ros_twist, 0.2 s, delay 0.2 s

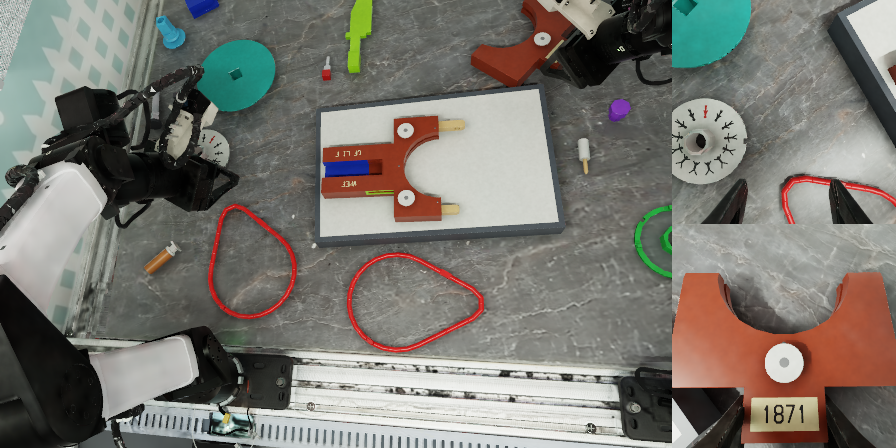R 486 -166 28, 36 50 -79, 77 -64 -5, 50. L 284 331 82, 42 -28 -86, -45 -89 7, 55. Camera -1 3 712, 31 21 -93, 7 -98 -20

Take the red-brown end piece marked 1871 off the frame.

right_twist: {linear: {x: 0.001, y: 0.002, z: 0.002}, angular: {x: 0.00, y: 0.00, z: 0.02}}
right_gripper: {position: 0.040}
left_twist: {linear: {x: 0.043, y: 0.128, z: -0.012}, angular: {x: 0.02, y: -0.08, z: 0.61}}
left_gripper: {position: 0.045}
